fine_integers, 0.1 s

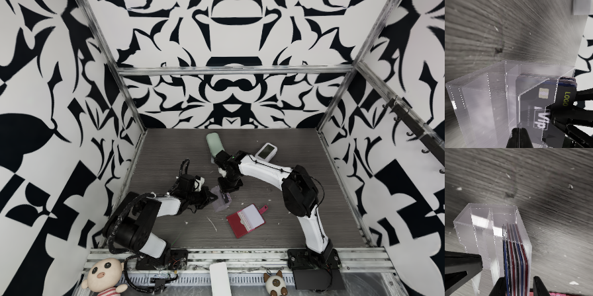R 274 43 67, -7 19 -98, 33 -92 -20, 23. L 252 96 47, 26 -77 -58, 19 -55 82, 0. Camera -122 64 896, 62 0 -78, 0 -100 0
27441,4265,6729,-28995,-5036,560,2278,25182,9615,4652,21644,3640,1846,0

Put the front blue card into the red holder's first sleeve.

27583,3947,7913,-28966,-4975,607,2208,25186,9614,4655,21642,3639,1848,0
